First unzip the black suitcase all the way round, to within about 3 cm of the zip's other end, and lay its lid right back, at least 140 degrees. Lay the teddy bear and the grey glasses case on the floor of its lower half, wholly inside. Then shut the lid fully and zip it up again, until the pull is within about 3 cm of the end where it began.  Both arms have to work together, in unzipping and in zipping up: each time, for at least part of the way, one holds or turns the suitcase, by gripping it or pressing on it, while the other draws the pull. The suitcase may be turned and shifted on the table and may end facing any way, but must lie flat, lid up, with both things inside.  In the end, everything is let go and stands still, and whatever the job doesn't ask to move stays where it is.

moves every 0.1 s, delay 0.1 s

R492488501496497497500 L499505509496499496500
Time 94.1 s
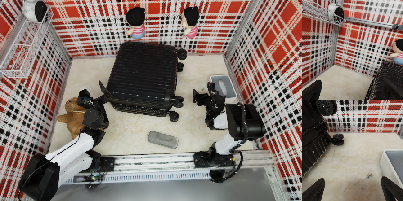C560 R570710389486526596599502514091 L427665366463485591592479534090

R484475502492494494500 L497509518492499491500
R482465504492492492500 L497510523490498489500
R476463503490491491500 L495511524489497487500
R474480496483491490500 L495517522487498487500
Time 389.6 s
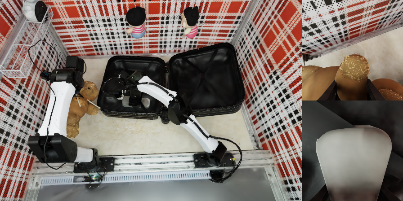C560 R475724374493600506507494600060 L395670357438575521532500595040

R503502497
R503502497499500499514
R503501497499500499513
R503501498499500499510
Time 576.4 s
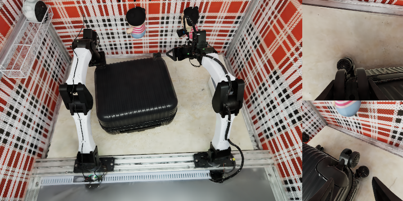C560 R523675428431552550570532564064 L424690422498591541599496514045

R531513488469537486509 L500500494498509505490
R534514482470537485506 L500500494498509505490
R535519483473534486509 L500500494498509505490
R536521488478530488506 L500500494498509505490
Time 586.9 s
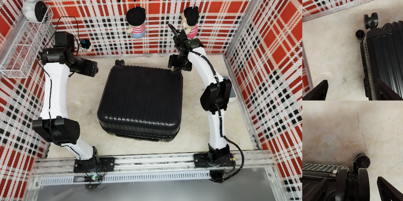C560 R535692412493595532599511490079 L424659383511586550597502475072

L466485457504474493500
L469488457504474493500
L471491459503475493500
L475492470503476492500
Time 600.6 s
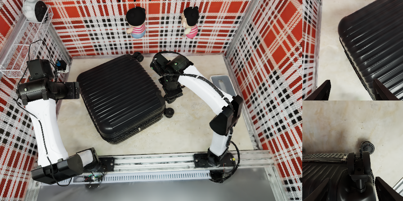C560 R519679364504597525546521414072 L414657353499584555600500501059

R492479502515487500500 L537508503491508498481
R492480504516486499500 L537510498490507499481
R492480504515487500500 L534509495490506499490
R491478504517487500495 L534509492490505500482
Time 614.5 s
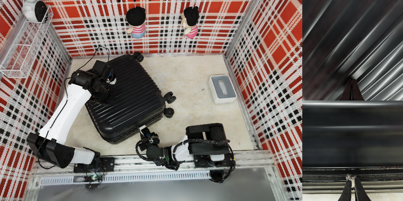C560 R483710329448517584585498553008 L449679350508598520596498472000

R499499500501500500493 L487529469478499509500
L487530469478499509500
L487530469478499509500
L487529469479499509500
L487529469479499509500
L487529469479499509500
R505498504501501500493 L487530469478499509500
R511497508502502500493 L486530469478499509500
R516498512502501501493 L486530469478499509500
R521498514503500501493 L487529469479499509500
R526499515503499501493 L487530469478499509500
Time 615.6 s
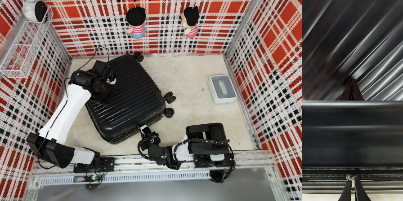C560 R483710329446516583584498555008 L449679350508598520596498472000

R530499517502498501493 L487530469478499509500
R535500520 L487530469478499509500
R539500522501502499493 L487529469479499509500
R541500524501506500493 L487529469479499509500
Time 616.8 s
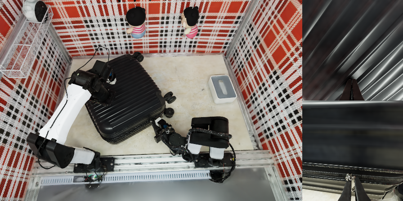C560 R498710338436512576577499564008 L449679350508598520596498472000

R527499514500508500493 L486530469478499509500
R528499514500509500493 L487530469478499509500
R525499512500508500493 L487530469478499509500
R521499509500507500493 L487530469478499509500
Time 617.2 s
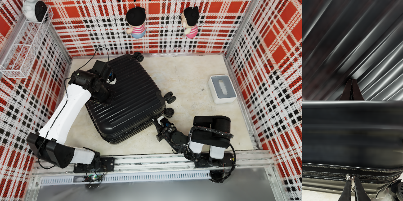C560 R501710340437512577577499563008 L449679350508598520596498472000

R519499508500507500493 L487529469479499509500
R517499507500507500493 L487529469479499509500
R516499507500507500493 L487529469479499509500
R516499507500507500493 L487530469478499509500
R516499506500507500493 L487530469478499509500
R516499506500507500493 L487530469478499509500
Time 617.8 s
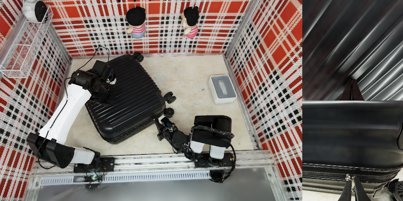C560 R502710341438513577578499563008 L449679350508598520596498472000

R515499506500506500493 L487529469479499509500
R514499505500506500493 L487529469479499509500
R514499505500506500493 L487529469478499509500
R513499505500506500493 L486530469478499509500
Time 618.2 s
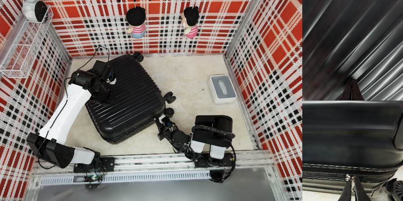C560 R503710341438513578578499562008 L449679350508598520596498472000

R513499504500505500493 L486530469478499509500
R517503508499508497493 L487529469479499509500
R520506513498510494493 L487529469478499509500
R520507514496507492493 L487530469478499509500
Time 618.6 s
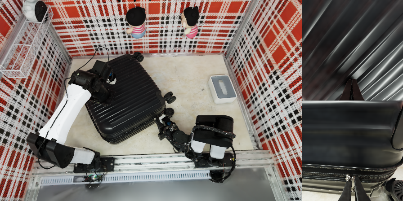C560 R503710342439514578579499562008 L449679350508598520596498472000

R519508515495504491493 L487530469478499509500
R515508514495499492493 L487529469479499509500
R510509512495495493493 L487529469479499509500
R507509510496493493493 L487529469479499509500
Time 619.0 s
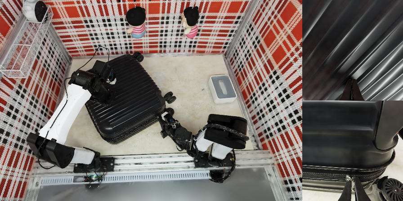C560 R507710344440519577579498562008 L449679350508598520596498472000

R505508508496491493493 L487530469478499509500
R504508505495490494493 L486530469478499509500
R503508503495489494493 L486530469478499509500
R502507501496488495493 L487529469478499509500
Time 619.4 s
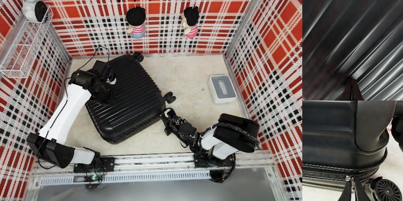C560 R511710347436522573575499566008 L449679350508598520596498472000

R500507499497487496493 L487530469478499509500
R498504498498486497493 L487529469479499509500
R495501498499485499493 L487529469479499509500
R492501498500484500493 L487529469479499509500
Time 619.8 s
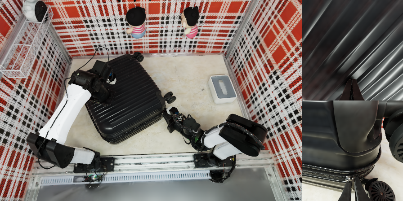C560 R513710350432524569571499570008 L449679350508598520596498472000

R490500498501483501493 L487530469478499509500
R488499499503482502493 L487530469478499509500
R488499497504481503493 L487530469478499509500
R488498495504480504493 L487529469479499509500
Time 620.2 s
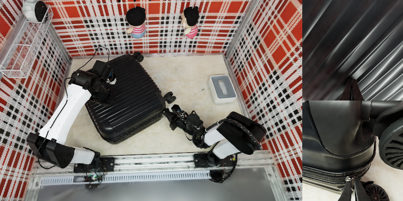C560 R515710353427522565566499575008 L449679350508598520596498472000

R489497492504480504493 L487529469479499509500
R489497492504479503493 L487529469478499509500
R487497491504478503493 L486530469478499509500
R486497492504478504493 L486530469478499509500
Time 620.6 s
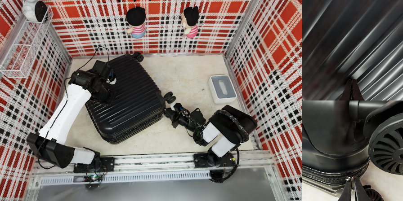C560 R515710355422518559560499580008 L449679350508598520596498472000

R485497492504478504493 L487529469479499509500
R484497492504477504493 L487529469479499509500
R486497491503476504493 L487530469478499509500
R487497490503476504493 L487530469478499509500
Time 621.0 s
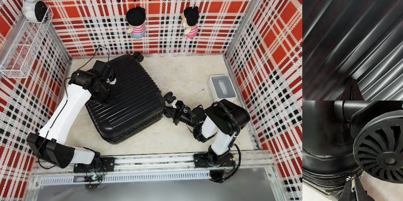C560 R516710359416514553554499584008 L449679350508598520596498472000

R488497488502475504493 L487530469478499509500
R487497487501474504493 L487529469479499509500
R486497486501472504493 L487529469479499509500
R485498486500471505493 L487530469478499509500
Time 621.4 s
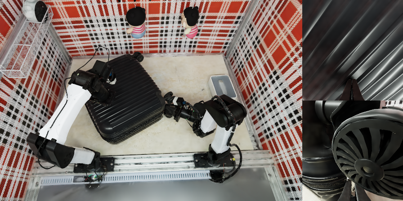C560 R516710362412511546546499589008 L449679350508598520596498472000

R485498486499470505493 L487530469478499509500
R486499487498469505493 L486530469478499509500
R488499488497469505493 L487529469479499509500
R490500491496469504493 L487529469479499509500
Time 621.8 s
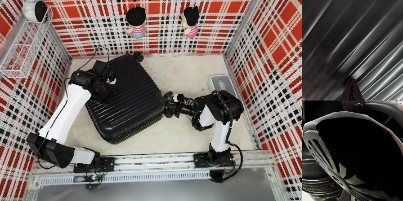C560 R514710366406507534534499594008 L449679350508598520596498472000

R490502494495470504493 L487530469478499509500
R488502496494472503493 L486530469478499509500
R486503496494474503493 L487530469478499509500
R488503499493479502493 L487529469478499509500
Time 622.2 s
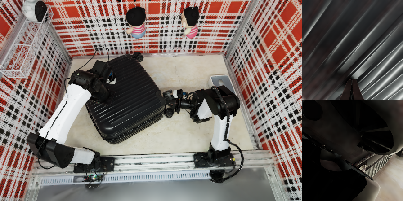C560 R513710369401504515515499599008 L449679350508598520596498472000

R488502501494485501493 L487529469478499509500
R489502504494489500493 L487529469479499509500
R489501506495493500493 L487529468479499509500
R490501508495494500493 L487529469479499509500
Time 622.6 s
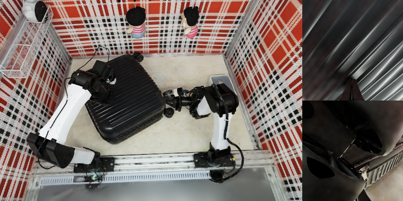C560 R513710369400503503503499600008 L449679350508598520596498472000

R491501510496495500493 L487530469478499509500
R492500512496496500493 L487530469478499509500
R492500512496497500493 L487530469478499509500
R493500512496499500493 L487529469478499509500
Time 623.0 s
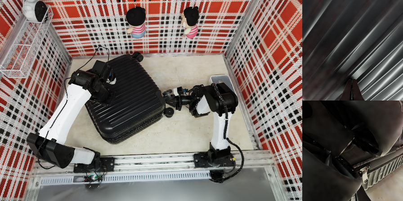C560 R512710370400502499499499600008 L449679350508598521596498472000

R495500511496500500493 L487529469478499509500
R497500511496500500493 L487529469478500509500
R500500500500500500493 L487528468479500509500
L487528468479500508500
L487529468479499509500
L487530469478499509500
L487530469478500509500
L486530469478499509500
L487529469478500509500
L487529468478500509500
L487529468478500509500
L487529468478500509500
L487529468478500509500
L487529468478500509500
R500500500499500500514 L487529469478500509500
L487529469478500509500
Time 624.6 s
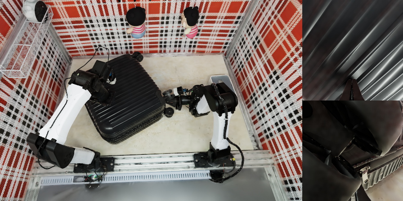C560 R512710370400502498498499600008 L449679350508598521596498472000

L487529468478500509500
R500502497498498500490 L487528468479500508500
R500503496497497500490 L487529468479500508500
R500503497497498500493 L487529468478500509500
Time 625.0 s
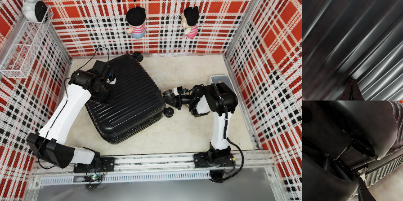C560 R512709370400501499499496600014 L449679350508598521596498472000

R500503500497499499500 L488530468478500509500
R500503500 L488530469478500509500
R500503500 L487530469478500509500
R500502500498500500506 L487529469478499509500
